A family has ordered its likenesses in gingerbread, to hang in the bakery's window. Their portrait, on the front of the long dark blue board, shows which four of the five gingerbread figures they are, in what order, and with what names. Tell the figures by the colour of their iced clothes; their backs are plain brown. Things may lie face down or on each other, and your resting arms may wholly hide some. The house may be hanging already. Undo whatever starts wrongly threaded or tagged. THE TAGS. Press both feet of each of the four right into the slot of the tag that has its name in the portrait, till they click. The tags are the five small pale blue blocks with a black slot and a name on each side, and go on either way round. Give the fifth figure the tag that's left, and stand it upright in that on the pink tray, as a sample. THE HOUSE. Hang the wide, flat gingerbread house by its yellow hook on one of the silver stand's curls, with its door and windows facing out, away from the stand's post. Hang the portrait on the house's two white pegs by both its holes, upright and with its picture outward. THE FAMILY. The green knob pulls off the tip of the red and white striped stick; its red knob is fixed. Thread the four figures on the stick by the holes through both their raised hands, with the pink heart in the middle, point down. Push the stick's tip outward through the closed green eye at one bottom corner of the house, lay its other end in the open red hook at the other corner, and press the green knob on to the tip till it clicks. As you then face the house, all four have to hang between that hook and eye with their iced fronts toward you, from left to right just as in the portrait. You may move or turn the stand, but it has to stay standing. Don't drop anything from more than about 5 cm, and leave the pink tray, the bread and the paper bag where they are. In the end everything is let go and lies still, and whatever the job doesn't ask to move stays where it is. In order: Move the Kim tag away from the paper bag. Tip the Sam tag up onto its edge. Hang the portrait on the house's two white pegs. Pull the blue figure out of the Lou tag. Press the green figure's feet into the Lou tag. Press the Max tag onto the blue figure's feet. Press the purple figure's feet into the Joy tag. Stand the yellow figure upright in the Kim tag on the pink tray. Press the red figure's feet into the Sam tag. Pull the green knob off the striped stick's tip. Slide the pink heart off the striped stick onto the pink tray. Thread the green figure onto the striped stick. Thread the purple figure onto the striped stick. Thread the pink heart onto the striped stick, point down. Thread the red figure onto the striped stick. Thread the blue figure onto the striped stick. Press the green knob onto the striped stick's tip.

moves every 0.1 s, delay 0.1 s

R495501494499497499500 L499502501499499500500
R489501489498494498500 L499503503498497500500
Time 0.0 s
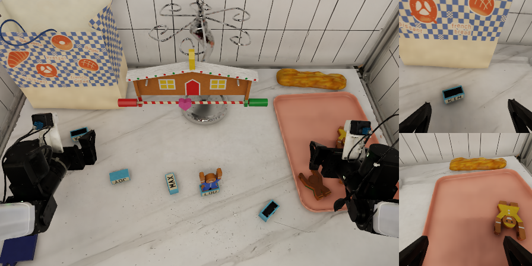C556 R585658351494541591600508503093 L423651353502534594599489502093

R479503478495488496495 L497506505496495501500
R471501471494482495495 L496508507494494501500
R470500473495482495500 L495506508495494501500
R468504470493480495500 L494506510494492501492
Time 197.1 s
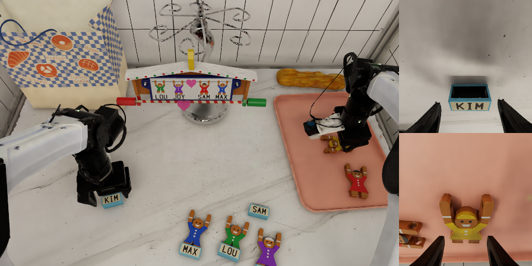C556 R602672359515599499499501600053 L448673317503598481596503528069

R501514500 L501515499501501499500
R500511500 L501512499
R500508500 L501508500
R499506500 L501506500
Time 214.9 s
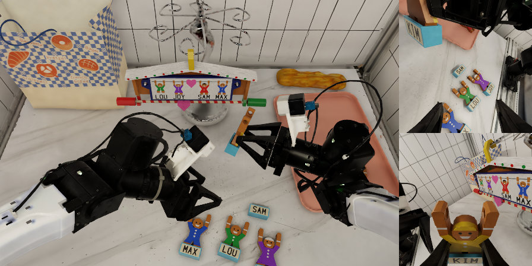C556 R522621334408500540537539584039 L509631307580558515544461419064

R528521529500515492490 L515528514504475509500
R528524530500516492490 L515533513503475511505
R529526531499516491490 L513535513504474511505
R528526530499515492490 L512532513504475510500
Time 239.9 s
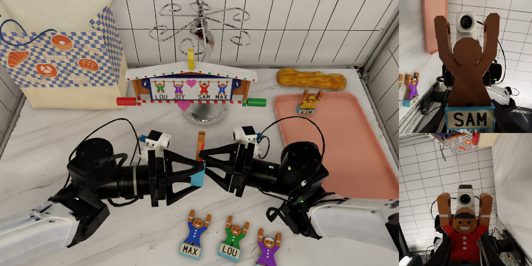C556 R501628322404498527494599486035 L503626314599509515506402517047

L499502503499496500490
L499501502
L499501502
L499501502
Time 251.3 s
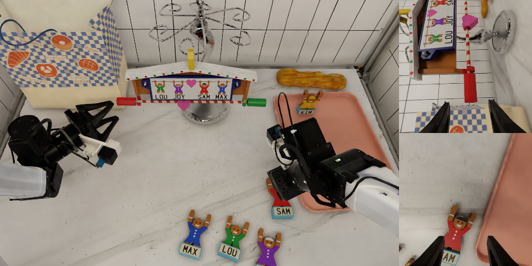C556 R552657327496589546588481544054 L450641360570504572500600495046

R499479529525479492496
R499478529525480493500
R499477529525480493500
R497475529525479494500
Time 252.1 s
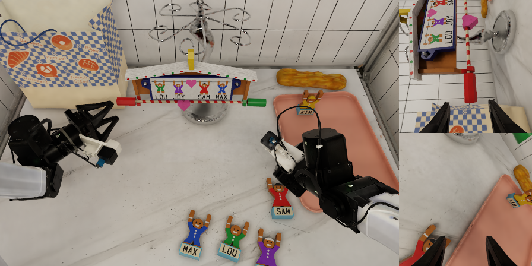C556 R553654337483569570561452563051 L450641360570504572500600495046

R492469526527477495500
R491472524526476495500
R491475523526476494500
R491476522525476494500
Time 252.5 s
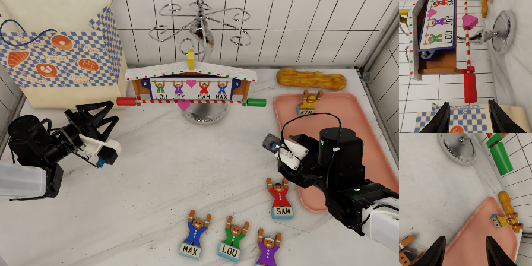C556 R552649344469555578543435563051 L450641360570504572500600495046

R491476521525476494500
R491474520526476494500
R490474518526475494495
R490474517526475494495
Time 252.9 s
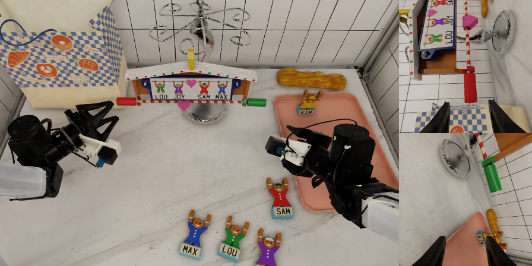C556 R552647349457544579529424558050 L450641360570504572500600495046

R491474516526475494500
R491472517527475494500
R491468518528475493500
R491467518528475493500
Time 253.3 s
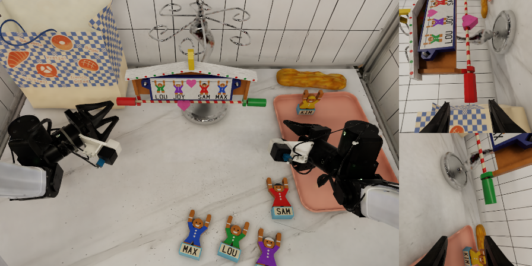C556 R551645353441532574512413548046 L450641360570504572500600495046

R489470517526478494500
R489476515522481495500
R489481512517485496500
R491485510513490498500
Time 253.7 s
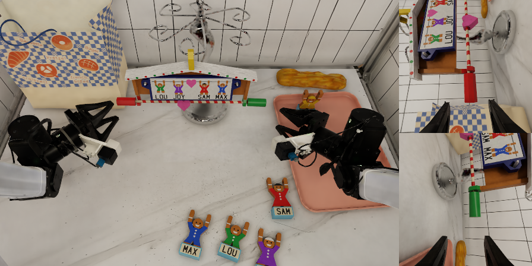C556 R549641358430524568501406534046 L450641360570504572500600495046

R492487509510494499500
R493490508507496499500
R493492509506497500500
R492492510505498500500
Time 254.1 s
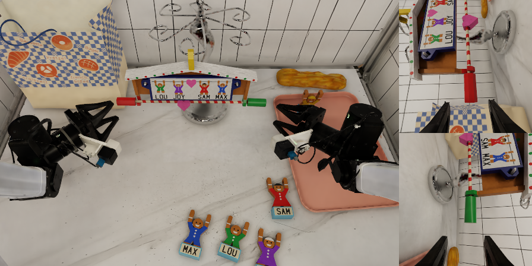C556 R547640360427521566499404529046 L450641360570504572500600495046

R491493508505498500500
R494493506504499500500
R497491506504499500500
R499492507504500500500
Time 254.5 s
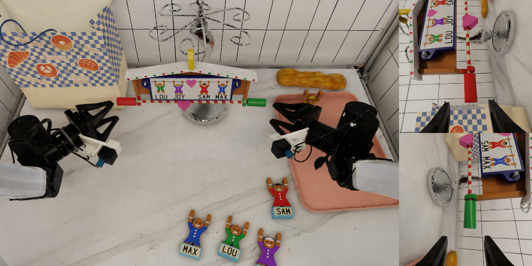C556 R545640361426520564498404528046 L450641360570504572500600495046

R500492506504500500500
R499494505503500500500
R499495504
R499495503
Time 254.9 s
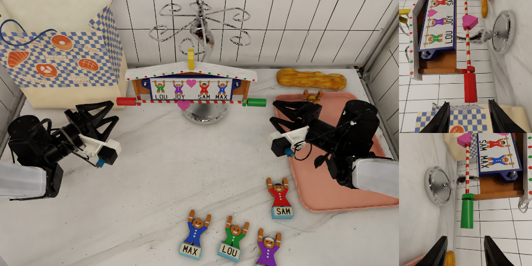C556 R545639362426519565498403526046 L450641360570504572500600495046

R500497502
hold
hold
hold
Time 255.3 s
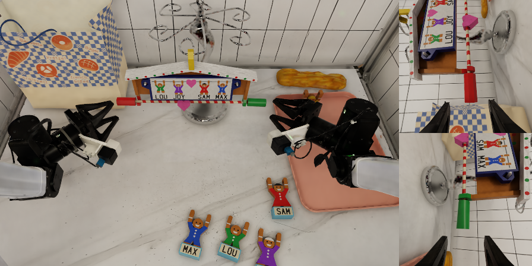C556 R545638362426518565498403525046 L450641360570504572500600495046

R497501502 L502501503
R494502505 L504501507
R488504509 L508502512
R486504511500502500500 L510504515
R487504511 L512505514
R491503510500503501494 L511505511498501499494
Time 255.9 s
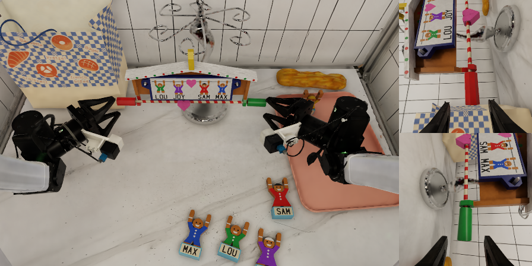C556 R541640364425518564497403524046 L451641364569503572499600497046

R495501510500503501494 L510504509498500499494
R496501510 L509504508
R495500509 L509504507
R496500506 L508505505
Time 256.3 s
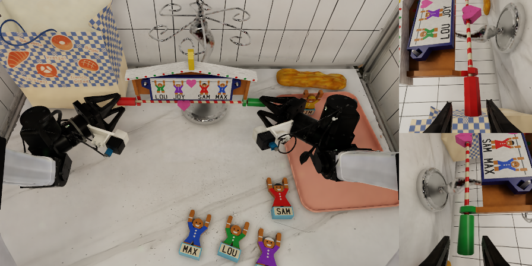C556 R538641367426518565497403524041 L453641368569502572500600497041

R497501505 L507505505
R497501506 L508505505
R498501505 L507505503
R499501504 L506506501
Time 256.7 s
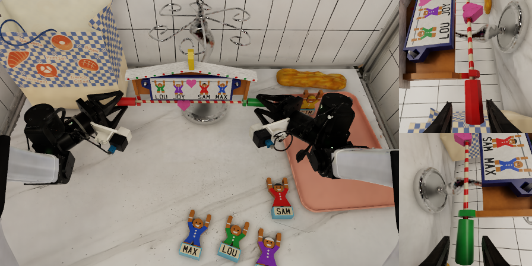C556 R536641369426518565497403524041 L455640369569502572500600498041

L504507500497501500500
L504507500497501500500
L504506500497501500500
L504506499497501500500
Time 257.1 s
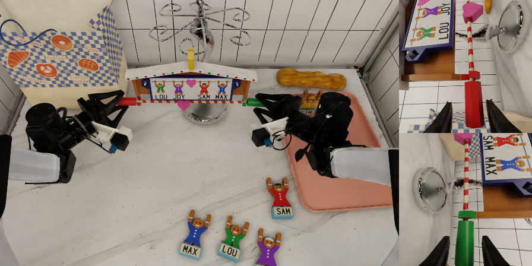C556 R536641369427518566497403524041 L455641370569502572500600497041

L504505499
L503503500
L501502500
hold
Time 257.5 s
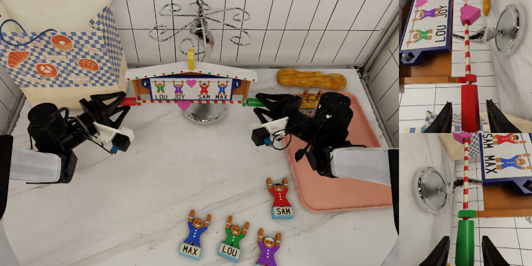C556 R536641370427518566498403524041 L456642370570503572500600495041

hold
hold
hold
R500500499500500500460 L500500500500500500460
R500500500500500500460 L500500500500500500460
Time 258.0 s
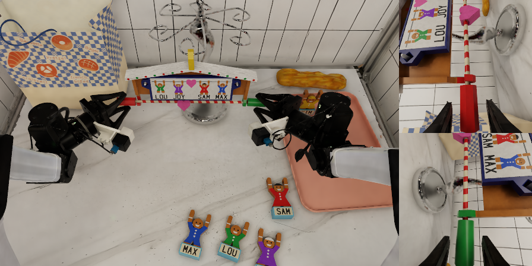C556 R536641370427518566498403524021 L456642370570504572500600495020

R500500500500500500480 L500500500500500500481
R500500499500500500480 L500500500500500500481
R500500499500499500480 L500499500501500500481
R501500498500501500490 L498500500
R503500497 L497500500
R507500495500504500490 L493499501501499500490
R510501492500506500490 L490499501
R513501490500508499490 L487499502500498500490
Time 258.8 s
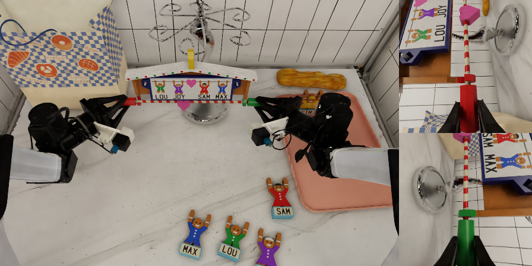C556 R537641369428517567499403524021 L456642369570503571500600495020

R515501490499509499490 L484499502
R514501493498509499490 L484499503500497500490
R515501494498509499490 L482499505501496500490
R518502495498510499490 L479499506501495501490
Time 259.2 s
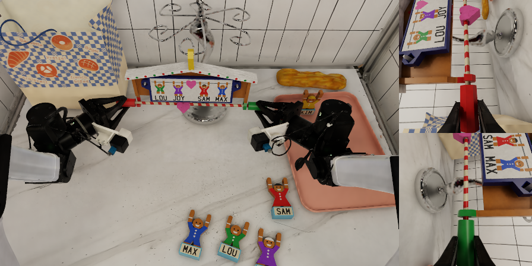C556 R536641366429517568499403523021 L456642369572503569500600495020

R520502495498511499490 L477498507501494501490
R520503496498512499490 L476498507500493501490
R518501495498510499490 L479499506500493500490
R512499495499507500490 L486499504500495500490
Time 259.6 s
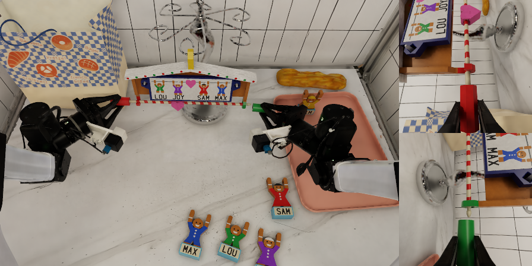C556 R540643365435519574500403525021 L452642370570503571500600495020

R509495496501504500490 L493499502
R507494497 L494499502
R506494496 L495499502
R506494497 L495499502
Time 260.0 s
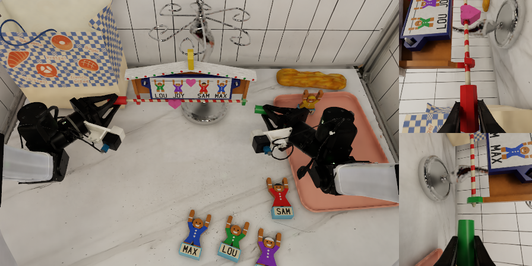C556 R541643365438520576500403526021 L450642370569503572500600495020

R506494497 L494499502
R505494497 L495499501
R503495498 L495499501
R501497499 L498499500
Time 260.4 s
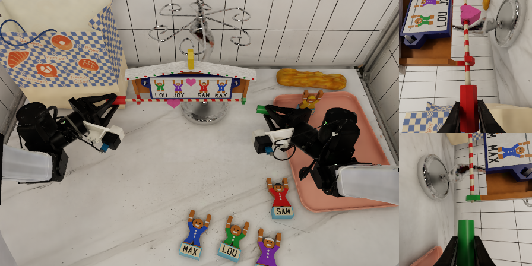C556 R542642364438520576501403525021 L449642370568503573501600495020

hold
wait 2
R503503499497500501490 L498499499
R505504498494500501490 L496499499
R511509494486501503490 L493499498500501500490
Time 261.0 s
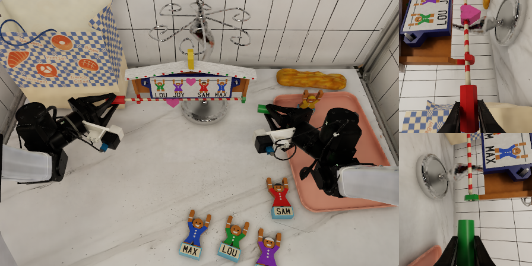C556 R544642364439519577501403525021 L449642371568503574501600495020

R514514490480500504490 L490500497
R516519488474499505490 L490499495500504500490
R515522487471498506490 L493498494500505500490
R513523486470497507490 L499496493500506501490
